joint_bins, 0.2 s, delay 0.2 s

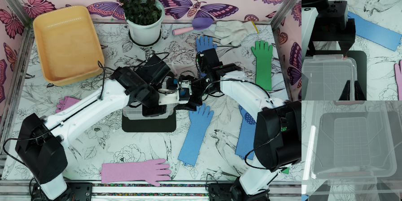R joints 17 107 73 -42 -36 -70, 334 -96 82, -1 63 -78, 100 2 1, 75. L joints -45 109 92 -54 17 41, 273 -41 141, 2 -45 -89, -100 -2 -1, 9. Camera 5 5 864, 38 0 -93, 0 -100 1

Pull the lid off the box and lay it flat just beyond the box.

128 128 127 129 128 127 255 128 128 128 128 128 128 0
